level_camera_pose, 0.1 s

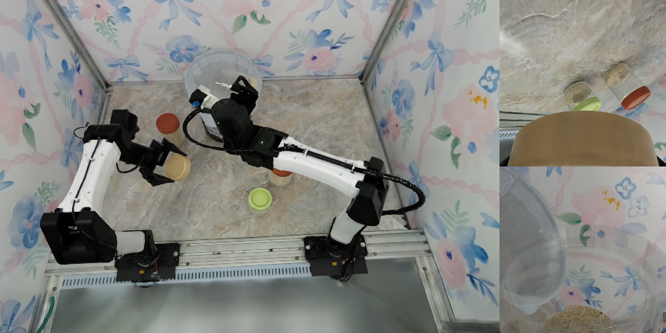R -33 567 525, -3 14 99, 42 -90 14, 83. L -215 747 392, 67 74 9, 44 -49 76, 86. Camera 938, 1 88 47, 100 -1 0
R492642381497514599542410514083 L446687348567574509544451576086

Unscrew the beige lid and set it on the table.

R492642390503519598538409517070 L443697343555584500554465576074
